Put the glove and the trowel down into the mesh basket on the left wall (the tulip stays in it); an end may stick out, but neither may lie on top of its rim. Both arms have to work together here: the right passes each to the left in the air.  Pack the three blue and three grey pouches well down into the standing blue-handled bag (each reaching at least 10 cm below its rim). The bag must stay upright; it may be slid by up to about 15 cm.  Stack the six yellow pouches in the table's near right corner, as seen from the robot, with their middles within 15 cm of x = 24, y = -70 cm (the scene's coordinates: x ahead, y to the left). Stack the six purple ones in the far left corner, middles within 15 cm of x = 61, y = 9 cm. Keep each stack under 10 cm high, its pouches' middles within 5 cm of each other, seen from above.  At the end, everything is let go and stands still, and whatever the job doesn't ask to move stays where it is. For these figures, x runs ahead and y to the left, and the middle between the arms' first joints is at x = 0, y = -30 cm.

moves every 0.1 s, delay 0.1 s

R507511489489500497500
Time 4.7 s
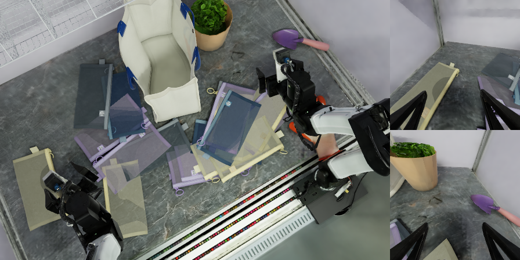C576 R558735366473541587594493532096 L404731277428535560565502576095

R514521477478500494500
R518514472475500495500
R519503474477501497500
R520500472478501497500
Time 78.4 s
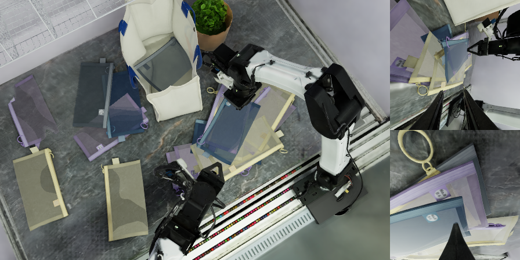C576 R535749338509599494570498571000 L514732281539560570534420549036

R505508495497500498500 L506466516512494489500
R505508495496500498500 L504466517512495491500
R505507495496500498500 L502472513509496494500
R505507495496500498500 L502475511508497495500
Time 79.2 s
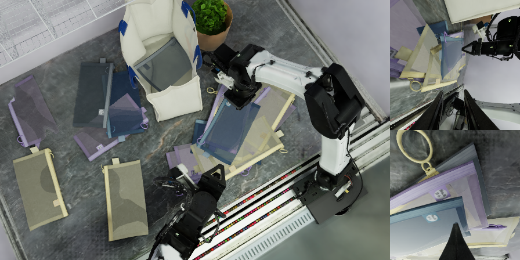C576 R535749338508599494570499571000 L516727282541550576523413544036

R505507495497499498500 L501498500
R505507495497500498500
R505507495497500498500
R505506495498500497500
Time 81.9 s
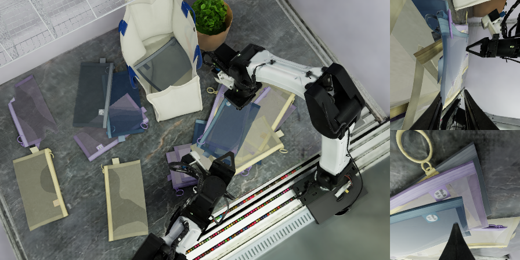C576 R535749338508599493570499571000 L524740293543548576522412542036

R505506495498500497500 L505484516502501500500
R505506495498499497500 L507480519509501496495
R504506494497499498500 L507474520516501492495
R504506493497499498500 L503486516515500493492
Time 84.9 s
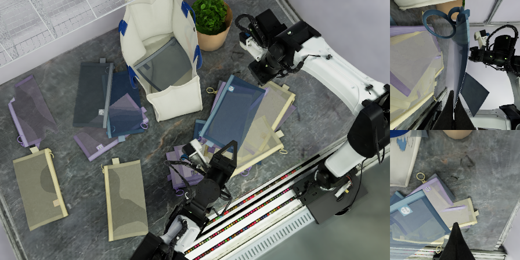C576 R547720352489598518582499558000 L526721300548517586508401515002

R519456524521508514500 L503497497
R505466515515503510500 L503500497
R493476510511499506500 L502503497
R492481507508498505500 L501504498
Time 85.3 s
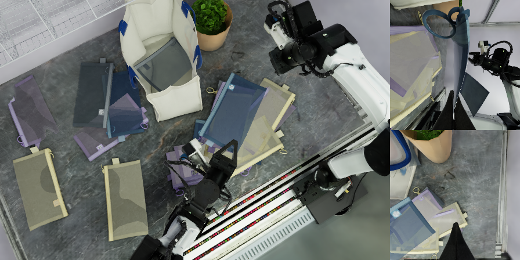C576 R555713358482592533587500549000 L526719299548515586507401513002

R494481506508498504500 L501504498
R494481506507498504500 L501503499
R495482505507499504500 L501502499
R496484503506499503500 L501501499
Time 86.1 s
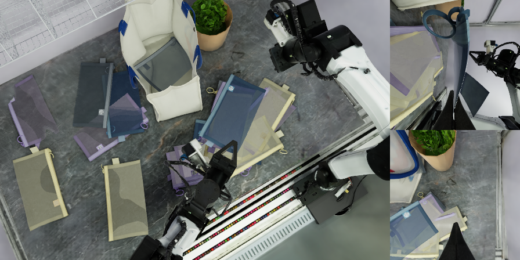C576 R553708360477589539587500550000 L526720299548517586508401515002

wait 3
R500502500
R501502500
R501503500
R501503499
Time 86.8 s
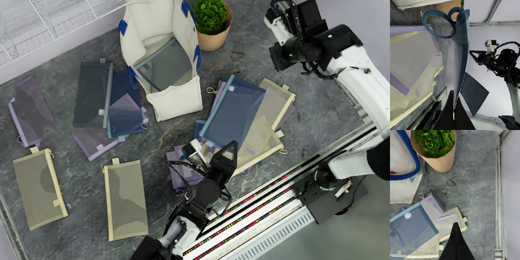C576 R553707360477589540586500550000 L526720299548517586508401515002

R501504499
R501503500
R501502500
hold
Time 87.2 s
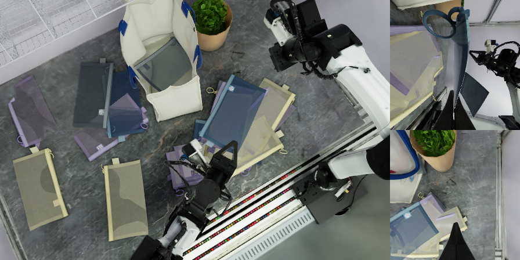C576 R553708360477589539586500550000 L526720299548517586508401515002

hold
hold
L502499498499503510500
L504498496497505521500
L505485496499506526500
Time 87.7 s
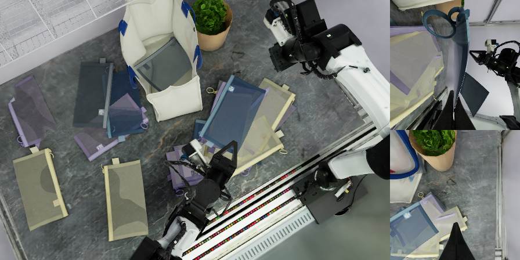C576 R553708360478589539587500550000 L526720299548519585512402516002

L506474499501507526500
L503473499501507525500
L499478499500506526500
L496482499499506527500
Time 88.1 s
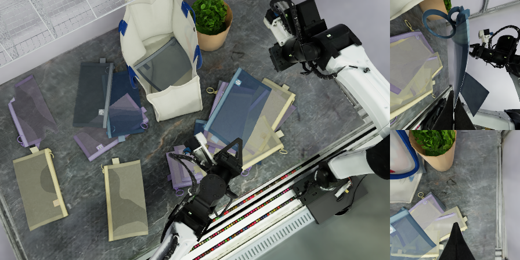C576 R553708360478589539587500550000 L528707298549524584531405510002

L493481500498505527500
L489478503498505527500
L485475505498505527500
L480472510499504527500
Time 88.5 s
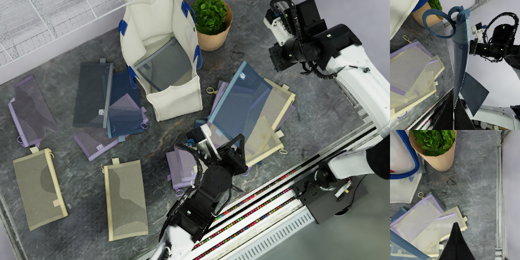C576 R553708360478589539587500550000 L527696298548533581550414505002

L474470514499504527500
L469466518500504528500
L467463521500504528500
L464464524500504529500
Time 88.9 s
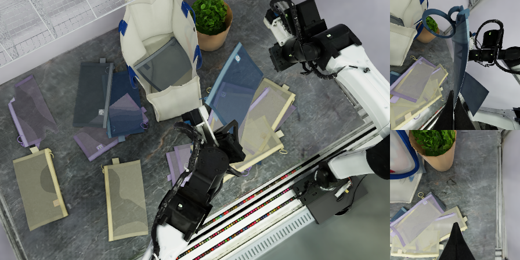C576 R553708360478589539587500550000 L521680304541539582568426501002

L461471527499504530500
L457481527497504531500
L454487526496503531500
L450496525493502531500
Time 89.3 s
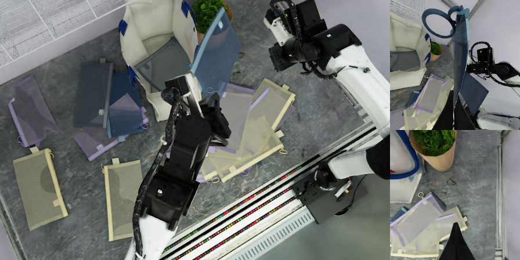C576 R553708360478589539587500550000 L508662313532542585583445496002

L446504525490501531500
L442515526487500530500
L440523527485500528500
L458540524483503520500
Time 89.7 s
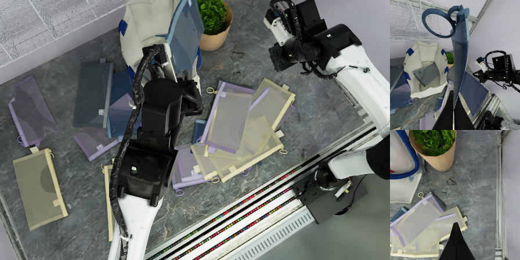C576 R553708360478589539587500550000 L491656322518550585595468499002

L476552522482505512500
L493565518480508507500
L499568519480508504500
L493564523482505504500
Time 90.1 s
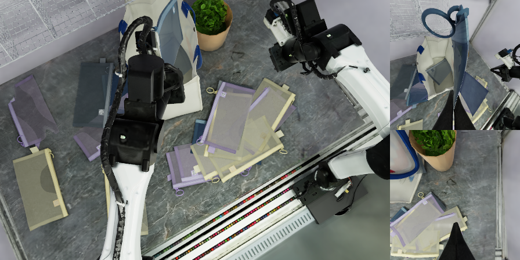C576 R553708360478589539587500550000 L484669329513565575598480500002

L487559527484502504500
L483555532488500504500
L482554534490499504500
L484556534491500504500
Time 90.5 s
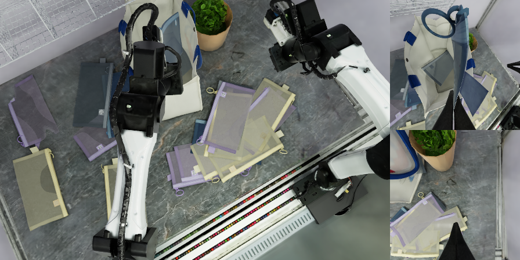C576 R553708360478589539587500550000 L482685338512575565599483501002

L486556536492502503500
L489541524494502502500
L491527512495501501500
L493513502496501501521
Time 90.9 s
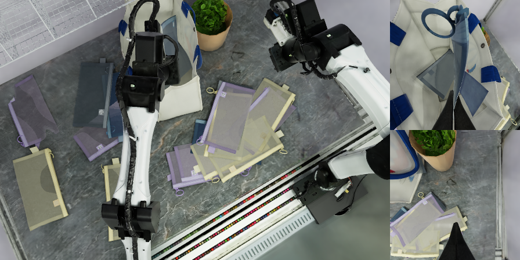C576 R553708360478589539587500550000 L479699348511579561599486501002

L494506501498501500521
L494508501498500500513
L494514501496500500500
L494514501496500500500
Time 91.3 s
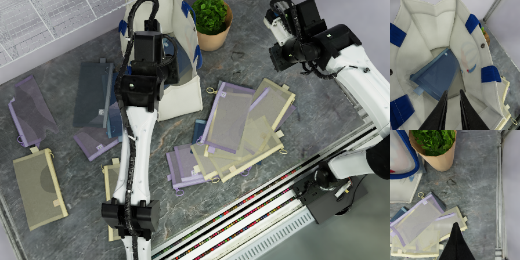C576 R553708360478589539587500550000 L479698348511578561599486500022

L496513501497500500500
L498509499
L500502499
hold
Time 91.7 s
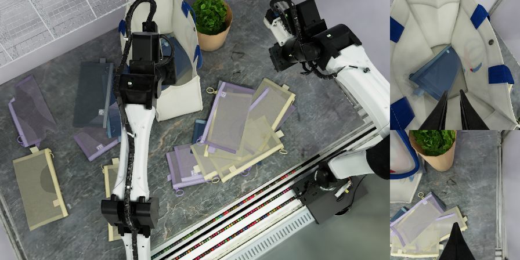C576 R553708360478589539587500550000 L478702348511580558599486501022

L501496500
L501496500
L500496500
L501493501
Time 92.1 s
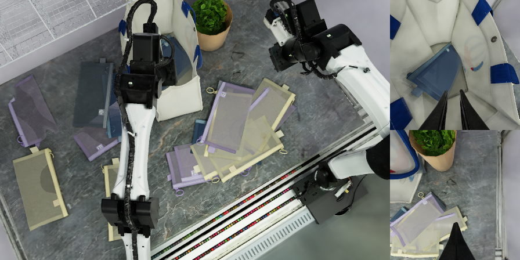C576 R553708360478589539587500550000 L478704348511581557599486501022

L500491501
L500491501
L500491500
L500492500
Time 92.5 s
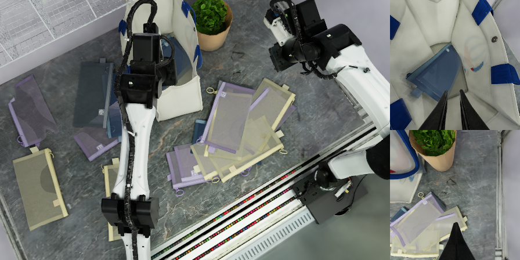C576 R553708360478589539587500550000 L478704348511581558599486501022

L500492500
L500493499
L500478498505499500500
L499464496508499500500
L500452490510497499500
L502447486511496499500
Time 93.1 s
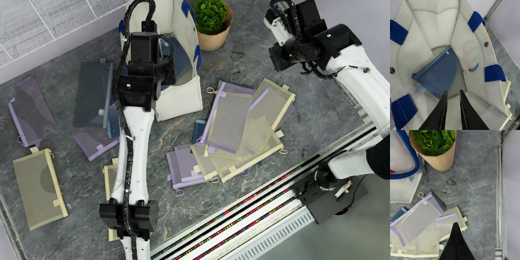C576 R553708360478589539587500550000 L478697347511578562599485500022

L505446480511494497500
L507450478510492495500
L517467474506490490500
L524481472503489485500
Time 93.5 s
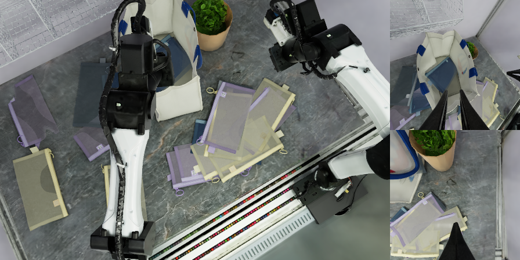C576 R553708360478589539587500550000 L478675340511568573598482502022

R492518492492497494500 L527500469500488482500
R485536483484495488500 L527509470499486479500
R476550479477493484500 L526516473499485478506
R473554480476492482500 L526517477500485476506
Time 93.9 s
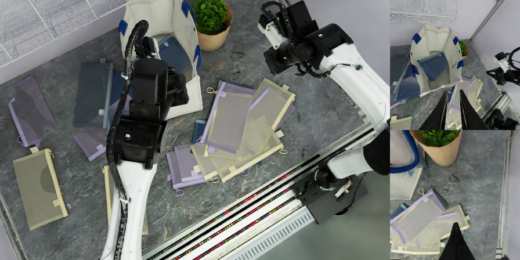C576 R550714357481593530584500554000 L486672326515565574594467510023

R474549481477493483500 L525522482501485475506
R475545480478493483500 L524526485502485475500
R474545482479492484500 L524532489502484474505
R473548483479492484500 L525535491503484473500
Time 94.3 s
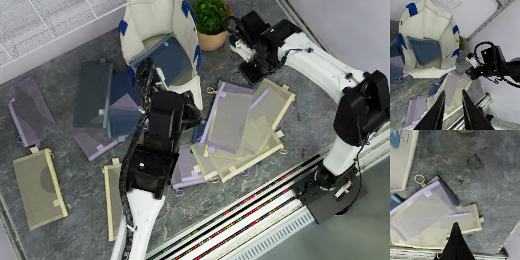C576 R539731352496600506578499562000 L494680316520562576582447521030

R479545488485494488500 L524538492503484472505
R486540492491496493500 L523539492504483471500
R496529494495498496500 L523540491505483469500
R498523498 L523541490505482467500
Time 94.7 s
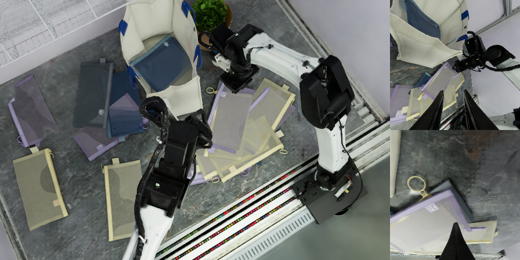C576 R532745349507600494574499567000 L501695309525557578564430531036

R501523497497500498500 L523542488505482466500
R503524494496500497500 L522540487505482465500
R505523492495500496500 L520555476499484470500
R507522490495500496500 L519569465493486474500
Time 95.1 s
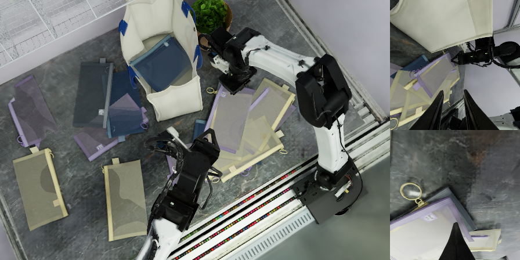C576 R531749350506600494574499568000 L508713301529550582537416539036

R506518491496500496500 L512552475494489482500
R506514492496500496500 L505530490496491489500
R505512492495500496500 L500508504500493493500
R505511492495500496500 L499503506501495496500
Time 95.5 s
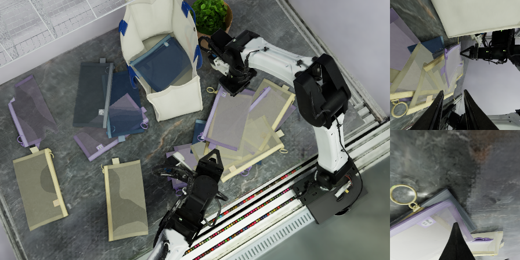C576 R531751350506600494574499567000 L513726292531550581520413546036

R505511492495500496500 L498509503499496499500
R505511492495500496500 L497512501497497500500
R505511492496500496500 L497513500497497501500
R505510492496500497500 L498511499497498502500
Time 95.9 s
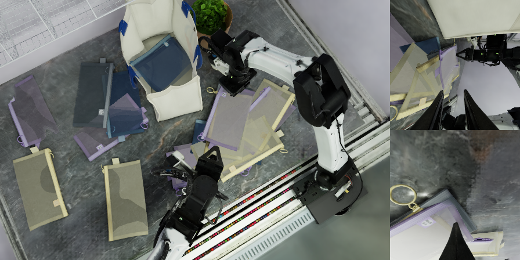C576 R532751350507600494574499567000 L513725294530547583516412545036

R505509492496500497500 L499508498
R505509492496500497500 L499504498
R505509493496500497500 L501503498
R505509492496500497500 L501503498
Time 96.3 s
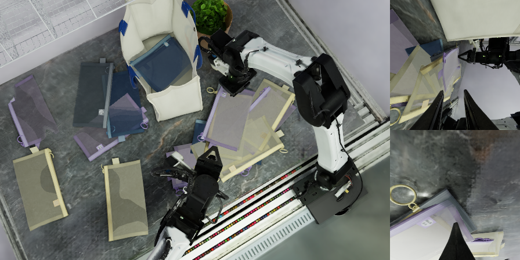C576 R532751350507600494574499567000 L512727294528548583515412546036

R505509493496500497500 L501503498
R505509493496500497500 L500503498
R505509493496500497500 L500503498
R505509493496500497500 L500503498
R505509493496500497500 L500502498
R505509493496500497500 L499502499
R505509493496500497500
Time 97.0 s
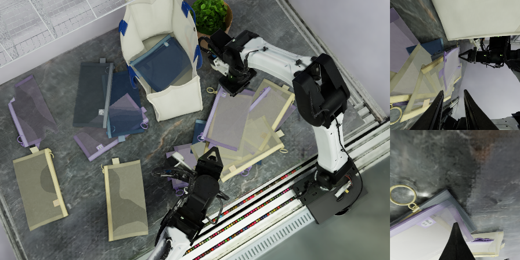C576 R532751350507600494574499567000 L512727294528549583516413546036

R505509493496500497500
R505509493496500497500
R505509493496500497500 L505502508501500499500
R505509493496500497500 L510503516503500498500
R505509493497500497500 L514505522503500498500
